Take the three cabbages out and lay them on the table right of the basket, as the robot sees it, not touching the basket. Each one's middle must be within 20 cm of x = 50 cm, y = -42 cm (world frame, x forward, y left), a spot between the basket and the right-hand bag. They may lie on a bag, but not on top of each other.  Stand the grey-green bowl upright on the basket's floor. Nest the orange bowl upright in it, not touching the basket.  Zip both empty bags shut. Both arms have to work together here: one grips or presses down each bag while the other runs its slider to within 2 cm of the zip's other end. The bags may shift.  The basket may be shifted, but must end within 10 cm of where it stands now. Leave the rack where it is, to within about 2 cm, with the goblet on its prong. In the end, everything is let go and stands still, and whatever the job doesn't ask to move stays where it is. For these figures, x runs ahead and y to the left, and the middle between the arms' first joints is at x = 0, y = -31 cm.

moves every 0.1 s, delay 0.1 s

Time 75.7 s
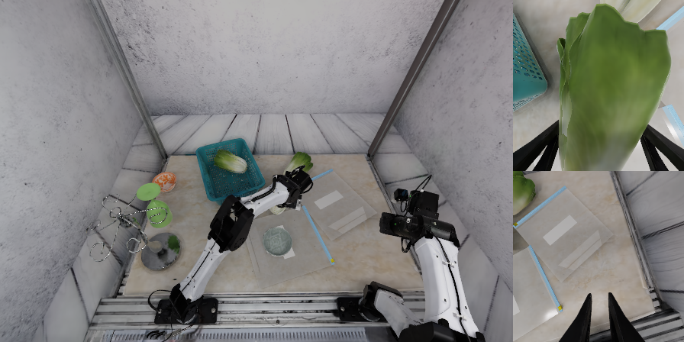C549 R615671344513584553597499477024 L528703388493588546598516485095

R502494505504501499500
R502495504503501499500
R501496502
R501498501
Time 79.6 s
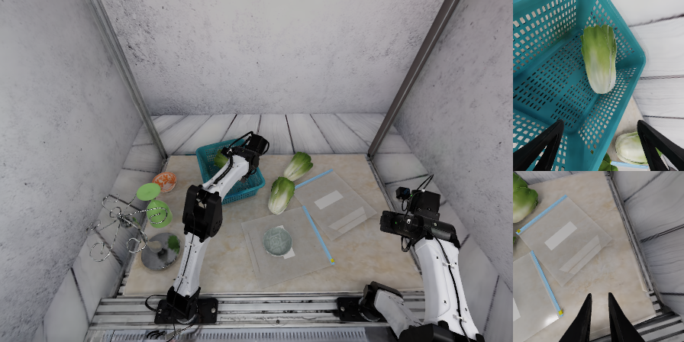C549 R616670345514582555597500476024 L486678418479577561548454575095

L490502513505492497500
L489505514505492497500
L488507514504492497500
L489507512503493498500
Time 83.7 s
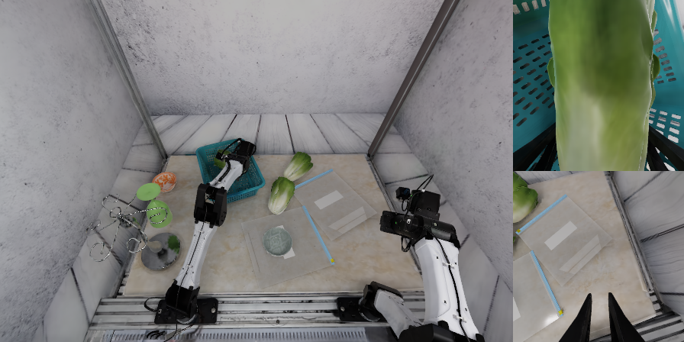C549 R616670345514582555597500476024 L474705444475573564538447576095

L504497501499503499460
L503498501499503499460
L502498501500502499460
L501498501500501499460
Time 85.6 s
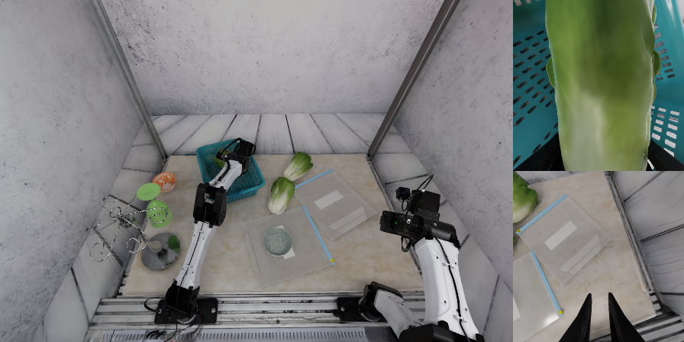C549 R616670345514582555597500476024 L475705443478574563540448575066

L500426497510499498490
L501413498513500498490
L501411495513500498490
L508409490513506499490
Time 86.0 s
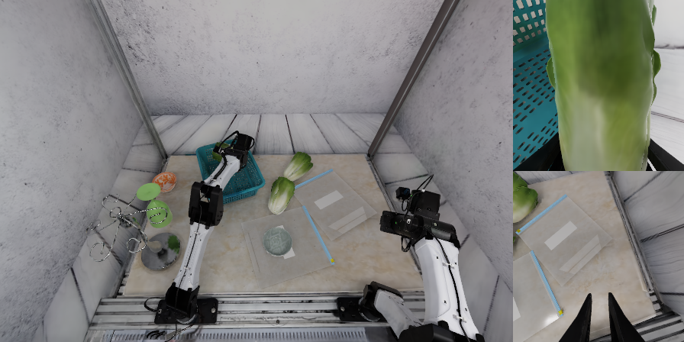C549 R616670345514582555597500476024 L475685442480569570538440570066

L509425491511505500490
L516424488511510501490
L528443483506513502490
L539458478503516503490
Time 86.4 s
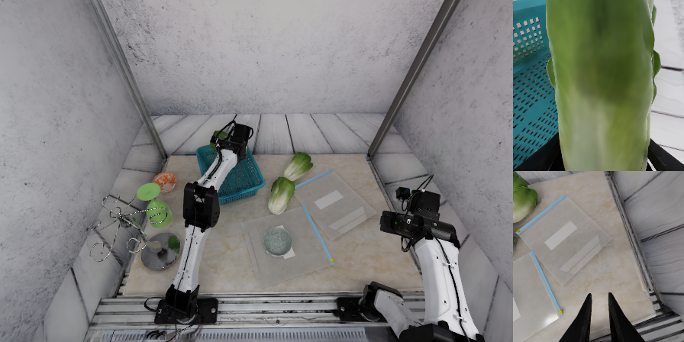C549 R616670345514582555597500476024 L477670440484563576541435563066

L545466474501518504490
L535473478500514504490
L533476479500513504490
L532477478499513504490
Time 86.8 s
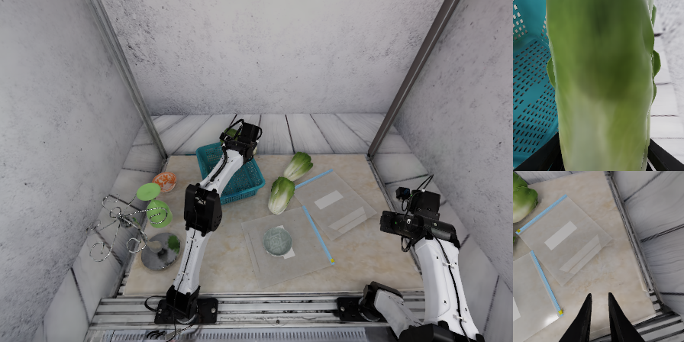C549 R616670345514582555597500476024 L490668434494565576552437558066

L536477475499514504490
L532475477500512503490
L535474477501513502490
L535474476501513502490
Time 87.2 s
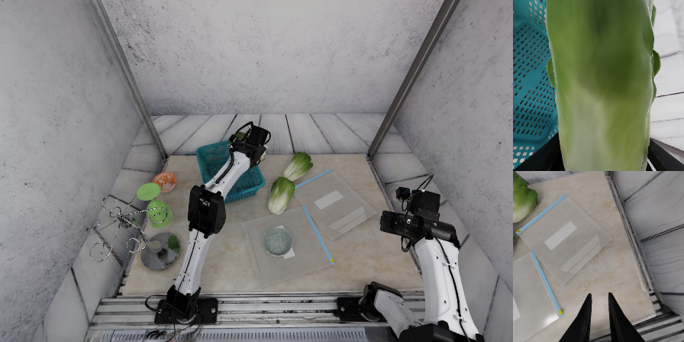C549 R616670345514582555597500476024 L500670428500569572561443555066

L538474475501514502490
L531474478502512502490
L533475478502513502490
L534476478503513501490
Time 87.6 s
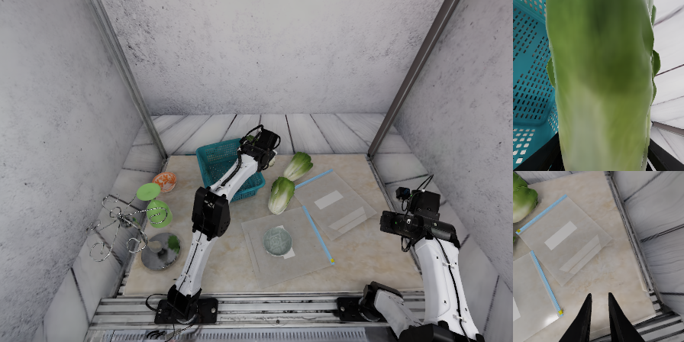C549 R616670345514582555597500476024 L510672422507572569568446550066

L538478476502515501490
L532478479503513501490
L533481478502513501490
L533485478502513501490
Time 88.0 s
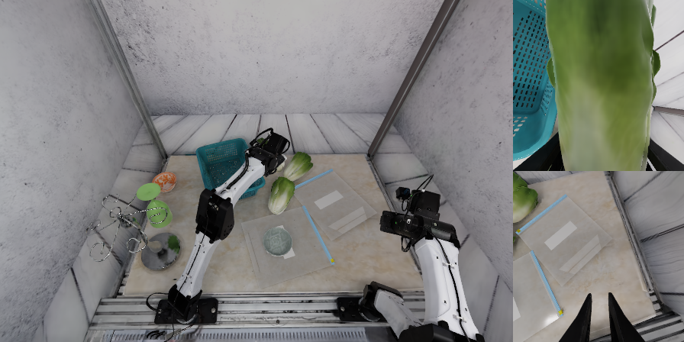C549 R616670345514582555597500476024 L521672417515573566574448542066

L537488476502514502490
L532488480502512501490
L534492479502513502490
L534496480502514502490
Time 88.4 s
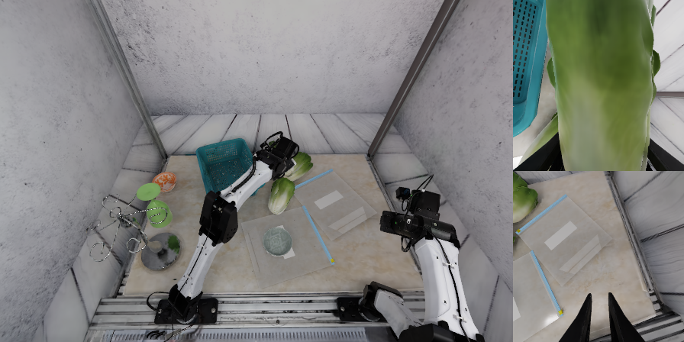C549 R616670345514582555597500476024 L531673410521574564579448533066

L538501479501515502490
L533501483501513501490
L535506483501513501490
L538510483501514501490
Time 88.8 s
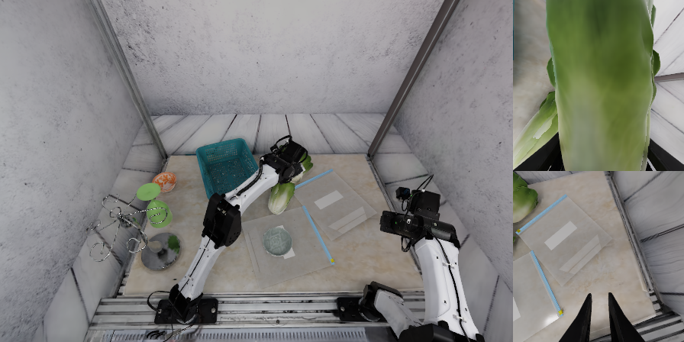C549 R616670345514582555597500476024 L540674404528575560583450524066

L542513482502515501490
L537509486502513501490
L539509486503512500490
L539508487503510499490
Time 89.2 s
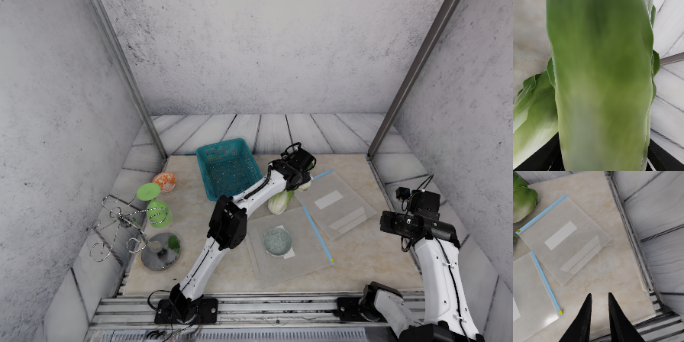C549 R616670345514582555597500476024 L550681398534577554587452515066

L541511485503510500490
L535508488503508499490
L533514487502506500490
L530519488501504500490
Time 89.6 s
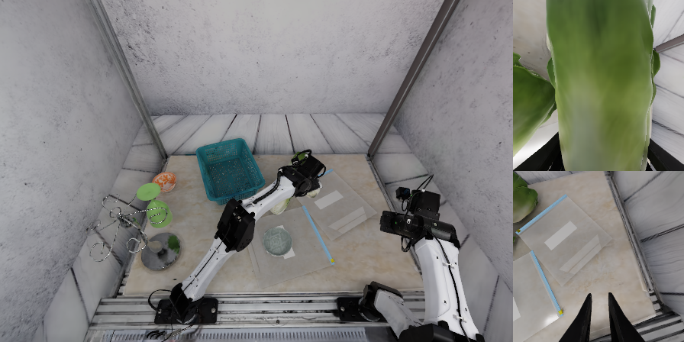C549 R616670345514582555597500476024 L560687393537578551588453509066

L532523490501502500490
L526519492
L518520495501500501490
L510518498501499502490
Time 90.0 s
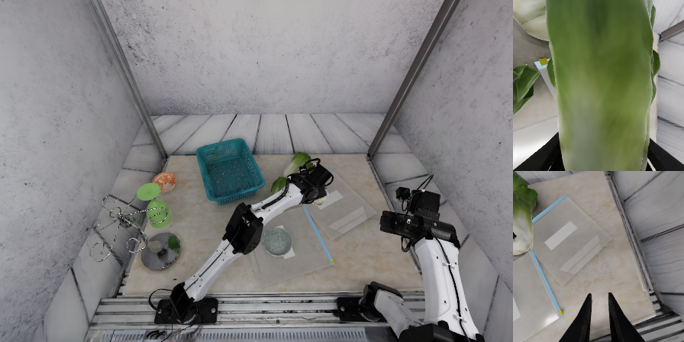C549 R616670345514582555597500476024 L567696390537580548589454507066

L507515502
L507514502502498501490
L507513502502499501490
L507512501
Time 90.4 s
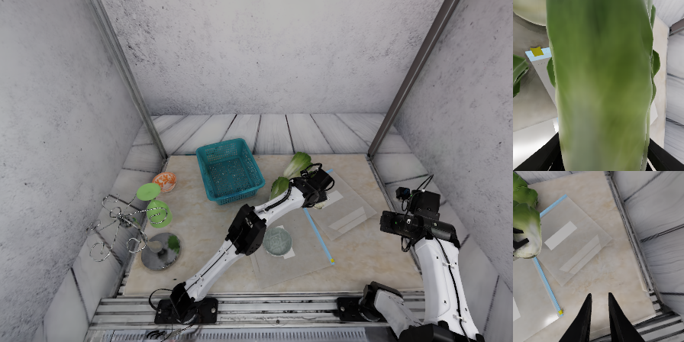C549 R616670345514582555597500476024 L567701390535581547589456509066

L507510501
L507505502503499500490
L507506501
L506509501
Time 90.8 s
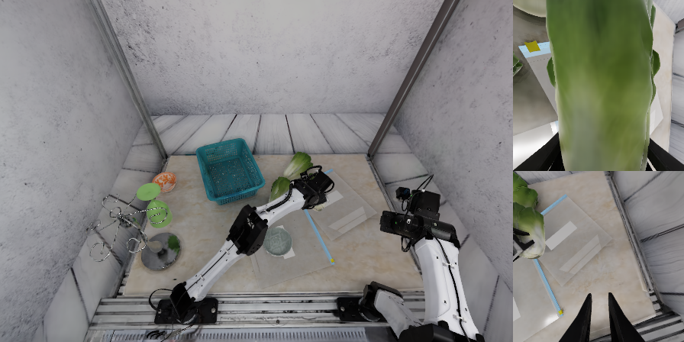C549 R616670345514582555597500476024 L567704390535581547589456509066

L506510501
L505507501
L504508500
L503507499
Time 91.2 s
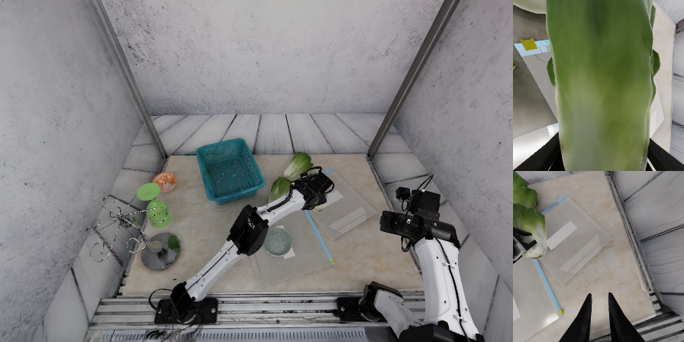C549 R616670345514582555597500476024 L568704391536580548589455509066

L503506498
L502506498501500502531
L502506498501500502531
L502506498500500502526
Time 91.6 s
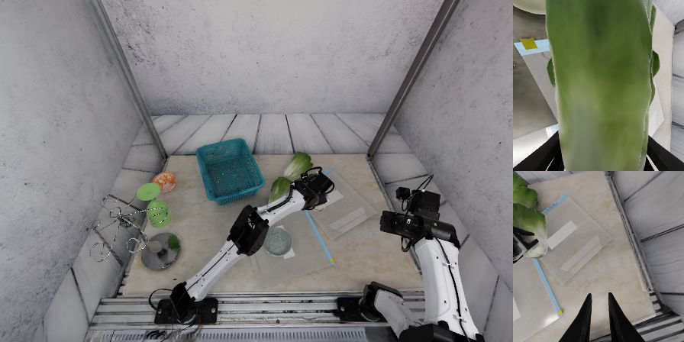C549 R616670345514582555597500476024 L568705390536580548589455509095

L501505499
L500503500
L498500500
L498497500
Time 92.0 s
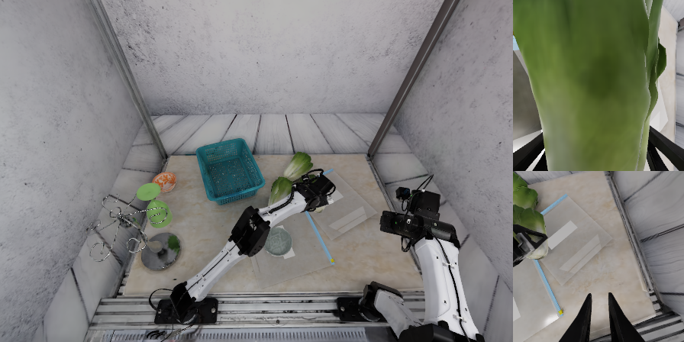C549 R616670345514582555597500476024 L569706390535580549589456508095

L499498500
hold
L498501500
hold
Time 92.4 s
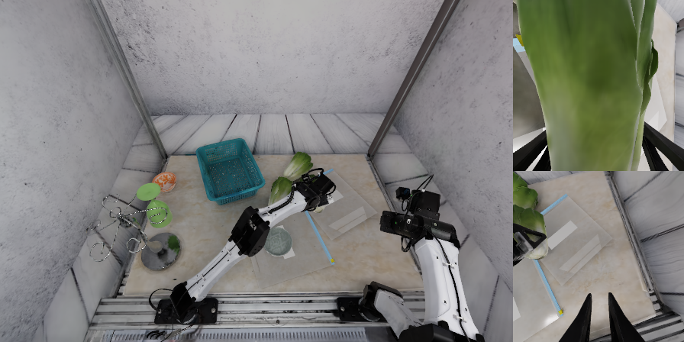C549 R616670345514582555597500476024 L569705390535580548590456509095

hold
L496494500
L492486499500500501500
L481468497
L472449494500500502500
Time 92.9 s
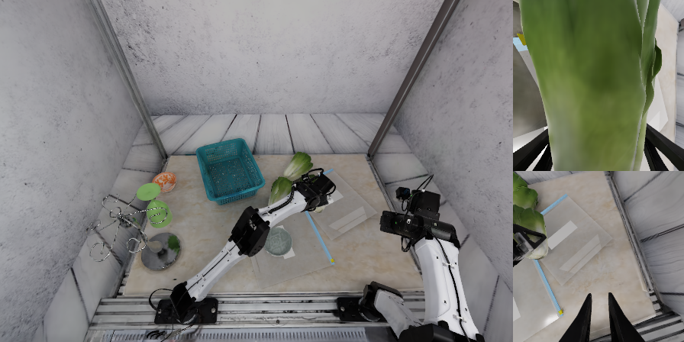C549 R616670345514582555597500476024 L567707389533582547590458509095

L463428489502500501500
L474426496504500498500
L469426493505500498500
L468444489504501499460
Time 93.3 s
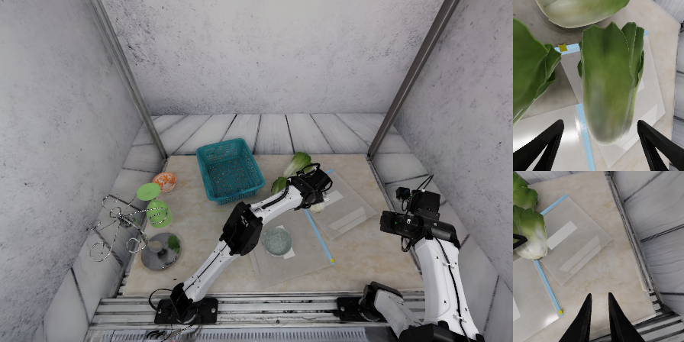C549 R616670345514582555597500476024 L558690385531582547591460510086

L461459480501501502460
L461461478502500502465
L474464487503500499486
L474468485503500499493
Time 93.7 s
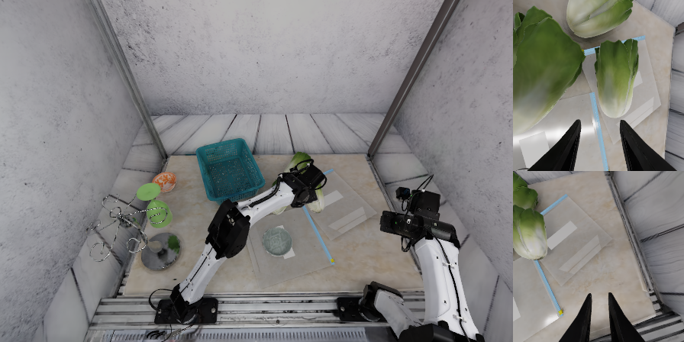C549 R616670345514582555597500476024 L548683378528584546593463510043

L471474480503501499500
L464478473
L475475482504500498500
L480473483506500496500
